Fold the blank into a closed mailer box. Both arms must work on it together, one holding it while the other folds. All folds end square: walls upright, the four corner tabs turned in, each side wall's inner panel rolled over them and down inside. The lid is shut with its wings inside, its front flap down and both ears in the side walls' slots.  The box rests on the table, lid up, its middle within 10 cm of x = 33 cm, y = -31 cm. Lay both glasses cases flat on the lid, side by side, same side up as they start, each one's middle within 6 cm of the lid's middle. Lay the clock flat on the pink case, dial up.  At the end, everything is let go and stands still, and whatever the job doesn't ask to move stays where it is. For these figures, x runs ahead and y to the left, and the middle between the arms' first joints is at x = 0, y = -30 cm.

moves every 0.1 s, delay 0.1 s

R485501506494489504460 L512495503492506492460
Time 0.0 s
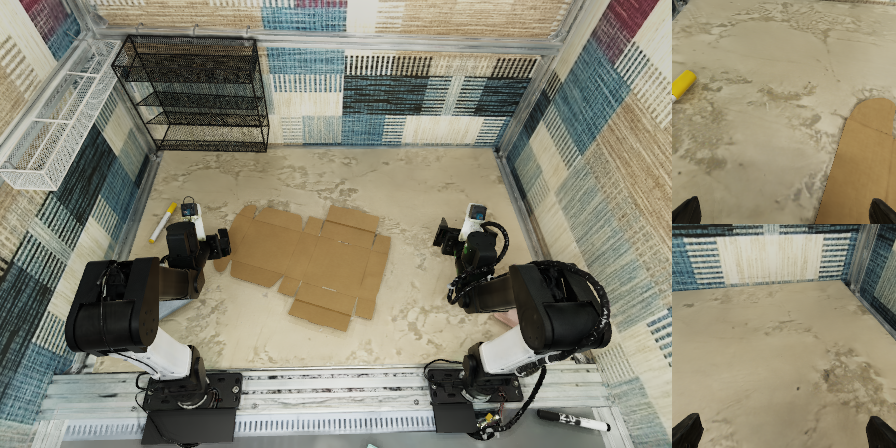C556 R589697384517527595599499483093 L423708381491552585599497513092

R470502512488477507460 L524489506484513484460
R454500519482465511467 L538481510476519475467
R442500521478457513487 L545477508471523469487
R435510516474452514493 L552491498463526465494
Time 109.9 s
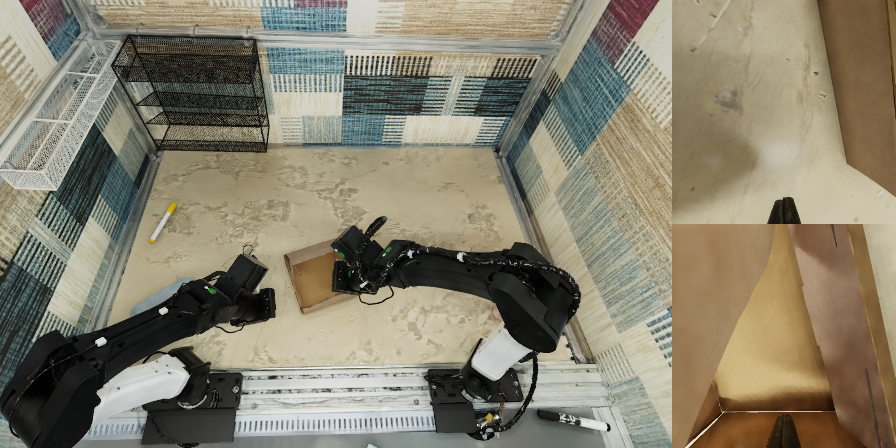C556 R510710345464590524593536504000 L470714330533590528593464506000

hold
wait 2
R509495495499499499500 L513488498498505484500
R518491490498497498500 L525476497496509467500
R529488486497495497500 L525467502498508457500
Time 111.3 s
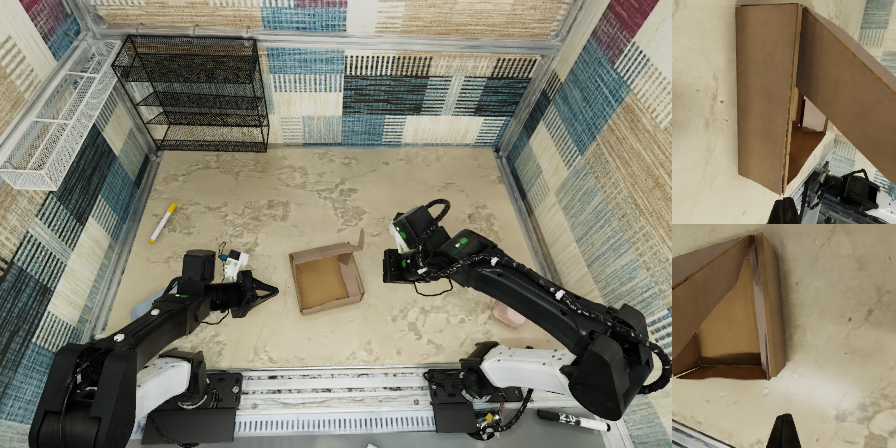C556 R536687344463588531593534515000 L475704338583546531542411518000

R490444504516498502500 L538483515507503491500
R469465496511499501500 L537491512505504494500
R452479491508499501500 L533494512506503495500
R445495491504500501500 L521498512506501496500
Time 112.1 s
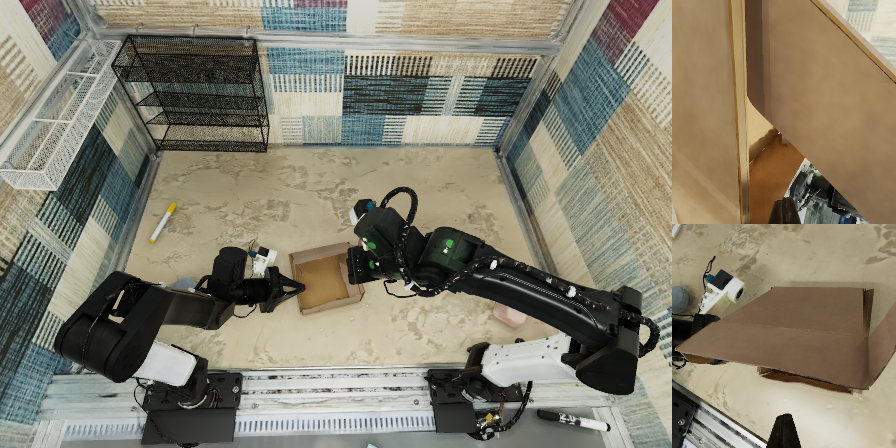C556 R513669338454578542588532536000 L490707341588540526537408516000

R489508506500504501500 L501509500502500500500
R494503506500503502500 L501506500
R496503505500503501500
R496504504
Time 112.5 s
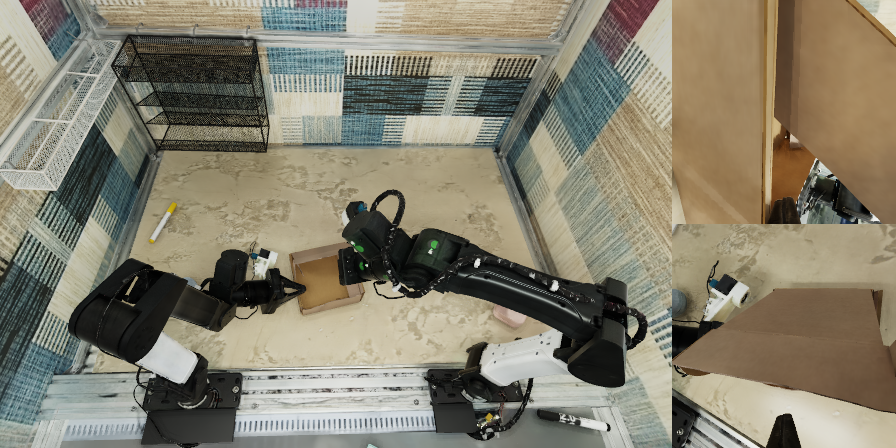C556 R510671339455578543588532534000 L490710341588539526536408515000

R497504504
R497504503
R498503502
R499502501
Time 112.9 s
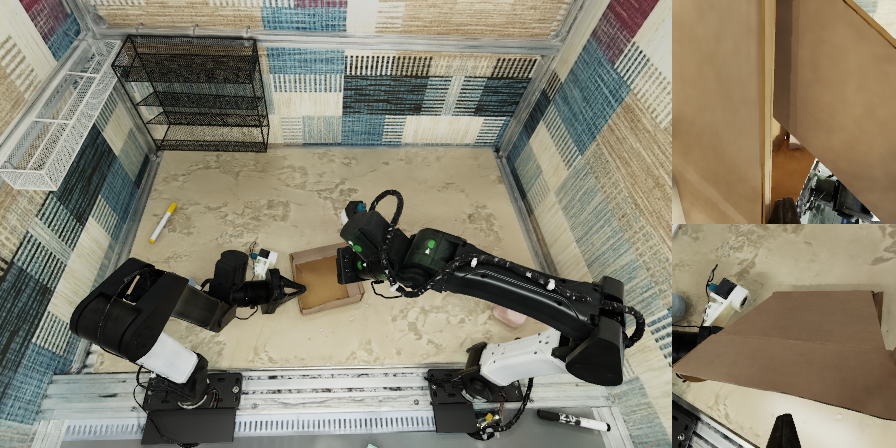C556 R509671340455578544589532533000 L490710341588539527536408514000

hold
hold
hold
R506496499503505500500 L501501500
R512491499506510500500 L501501501501500499500
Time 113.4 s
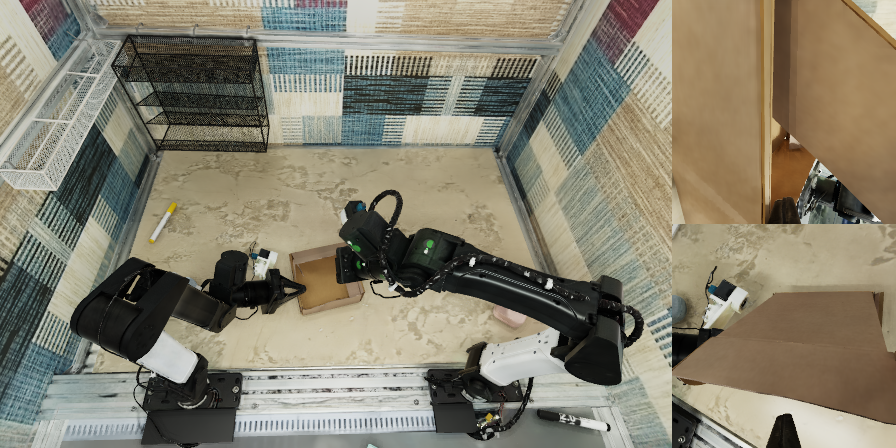C556 R509671340456578544589533532000 L490710341588539527536408514000

R513482509506509502500 L501504500500500500500
R514474521506508504500 L500507499
R511480530504505504500 L500506498
R508487533504503504500 L499506498497500501500
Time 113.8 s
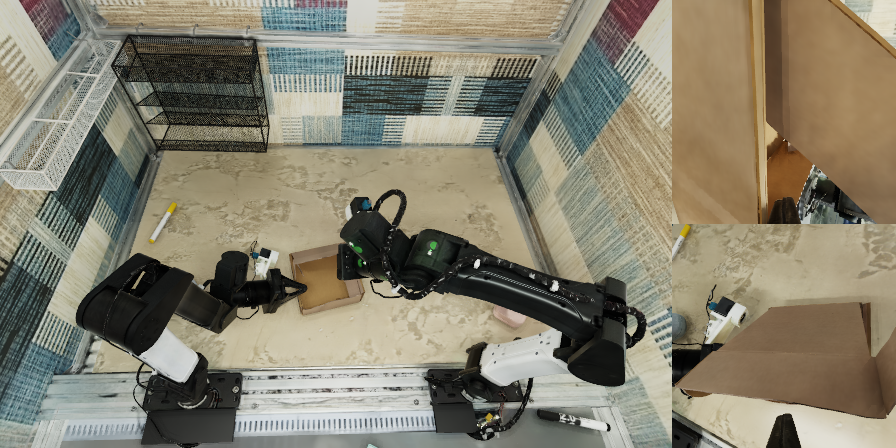C556 R511667343458574552591533526000 L490710342589537527535407511000

R506507526502499501500 L498506497496500501500
R504522520499497498500 L498506497496500501500
R510525512498496497500 L498506497496500501500
R516521508498496497500 L498506497496500501500
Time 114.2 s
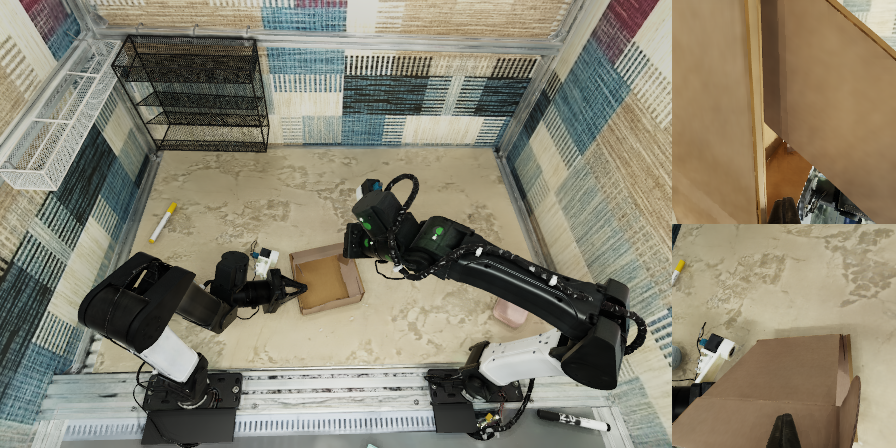C556 R514668353459572556591534522000 L491710342589537527535407511000

R521512503499497499500 L498506497496500501500
R523505500500498501500 L499506497496500501500
R524506494 L498506497496500502500
R522510489501499501500 L498506497496500502500
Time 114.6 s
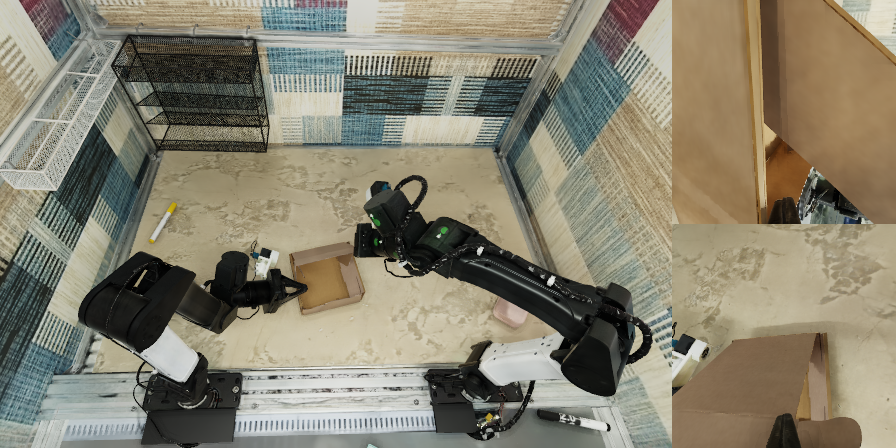C556 R521672356462574555592533520000 L491710342589536527535407510000

R514515483 L498506497496500501500
R509517481 L499505497497500501500
R501515481 L499505497497500501500
R497513482 L499506497497500501500
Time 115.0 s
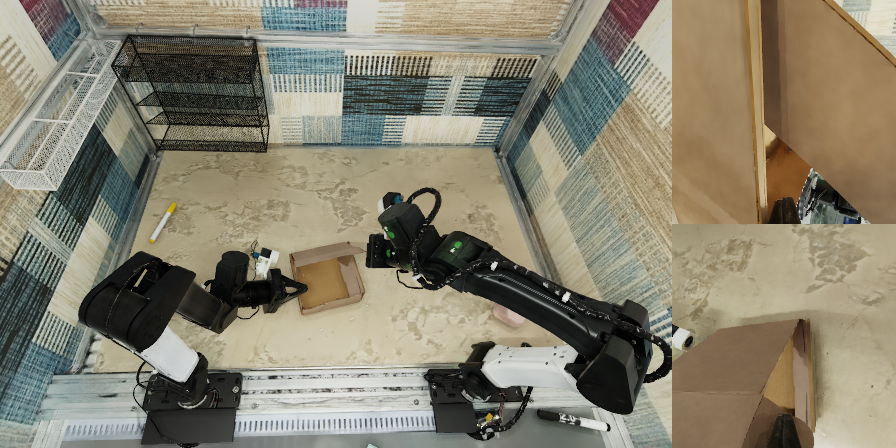C556 R526677351462574555592532521000 L491710342589536527535407511000

R494509485500499501500 L498506497497499502500
R494507487500499500500 L498506497497499502500
R500506491499500499500 L498506497497499502500
R506509492498500497500 L498505497497499501500
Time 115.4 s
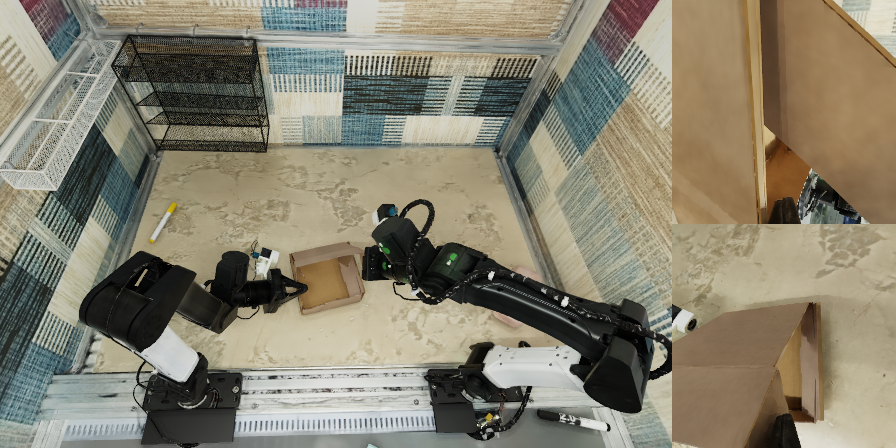C556 R523679347460574554592533523000 L491710342589536527535407510000

R517506490497503496500 L498505497497499501500
R526502485497505495500 L498505497497499501500
R520488480499505499500 L498506497496499502500
R510476476501504502500 L498506497496499502500
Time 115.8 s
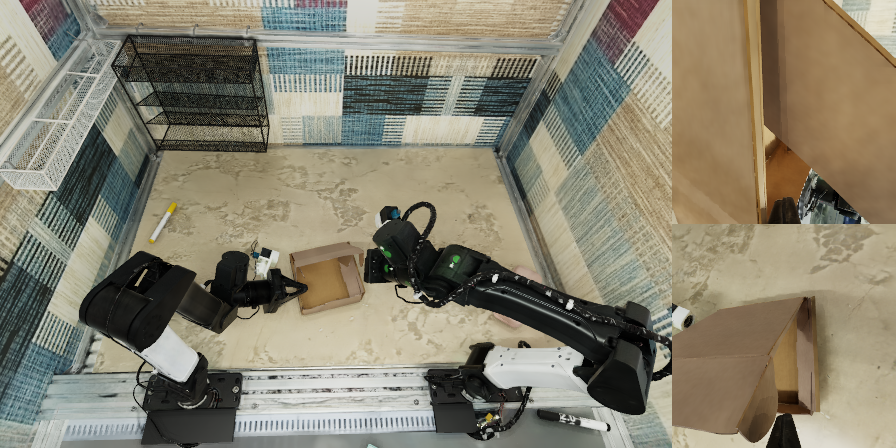C556 R525679345462575555593532521000 L491710342589536527535407510000

R489478478501501503500 L498506497497499502500
R473481484501501503500 L498505498497499501500
R459492490501499502500 L498505498497499501500
R451501494501497501500 L498505497497499501500
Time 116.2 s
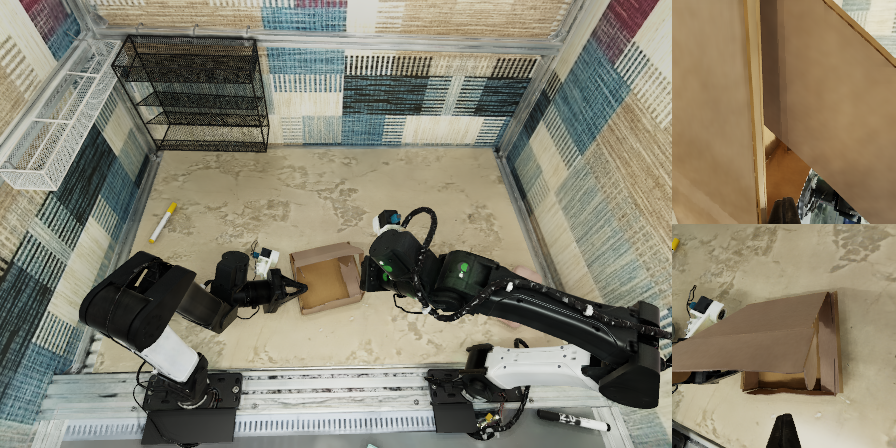C556 R519672338458572555591535523000 L491710342589536527535407510000

R463515504500498499500 L498506497497499502500
R476524512499500497500 L498506497497499502500
R489515518 L498506497496499502500
R493505520499500498500 L498505497497499501500
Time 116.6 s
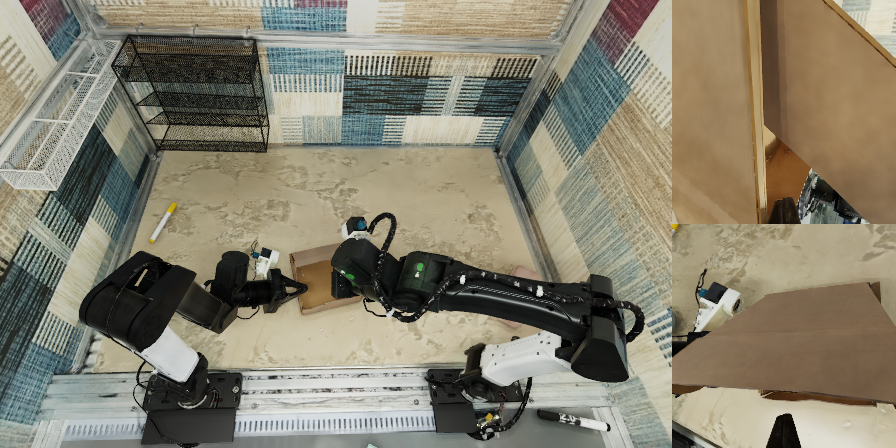C556 R508678338460575553591532525000 L491710342589536527535407510000

R494491520 L498505497497499501500
R491482519500496500500 L498505498497499501500
R490478524500495500500 L498506497497499502500
R491478529499495499500 L498506497497499502500
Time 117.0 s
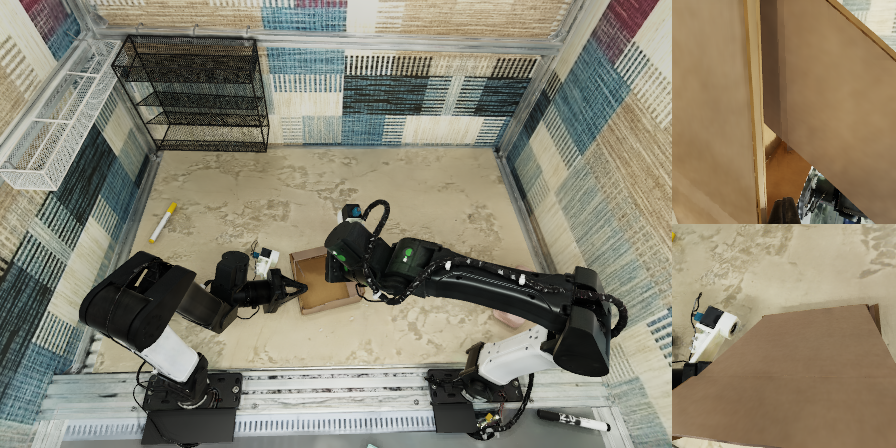C556 R505676346461574554592532523000 L491710342589536527535407510000

R490481536498496498500 L498506497496499502500
R490483538498495498500 L498505497497499502500
R489489539498495498500 L498505498497499501500
R490493538498495498500 L498505498497499501500
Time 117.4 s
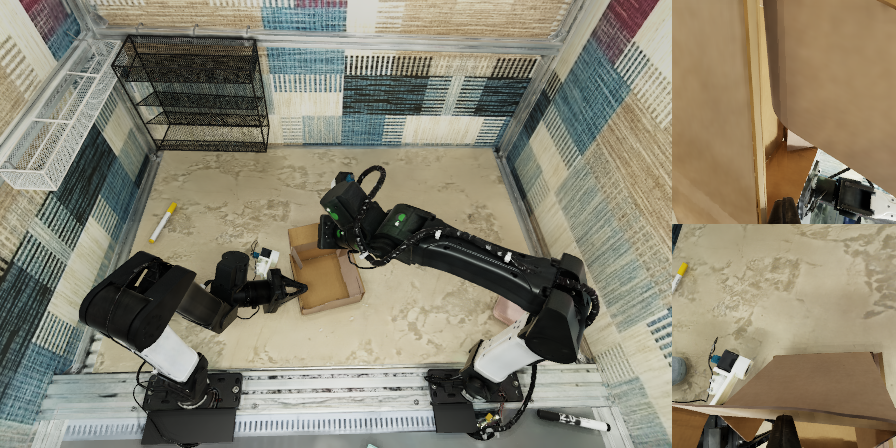C556 R501668360460573556592534522000 L491710342589536527535407510000

R489498539498495498500 L498505497497499501500
R489501540498496498500 L498506497496499502500
R490502540499498499500 L498506497497499502500
R491502538500499500500 L498506497497499502500
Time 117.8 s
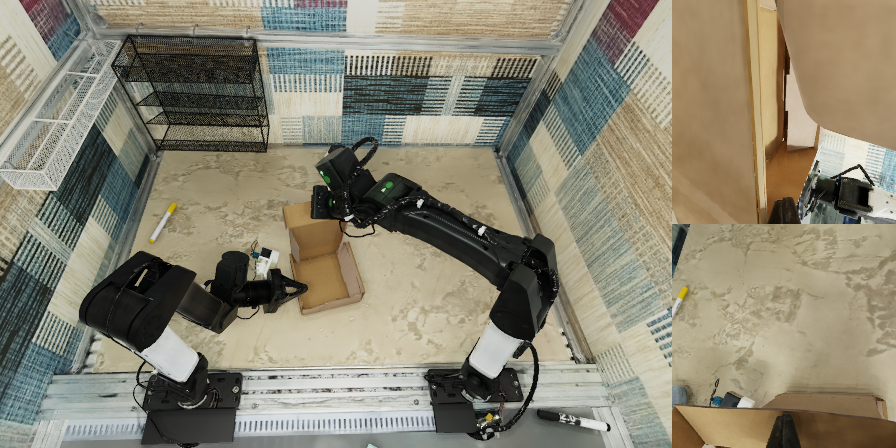C556 R497665375460573556592534521000 L491710342589536527535407510000

R501505510500499501500 L498505498497499501500
R510507485500499501500 L498505498497499501500
R527517455500499497500 L498505498497499501500
R538518435500498494500 L498506497497499502500
